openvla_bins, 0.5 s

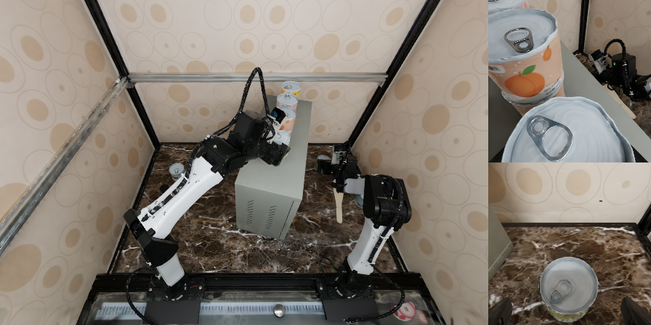R 425 -7 1018, 3 -42 91, 100 3 -2, 92. L 104 -61 645, 63 -19 75, 71 55 -45, 74. Camera 872, 1 -65 -76

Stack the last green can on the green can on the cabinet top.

129 129 168 121 126 128 254 128 137 139 122 123 131 170
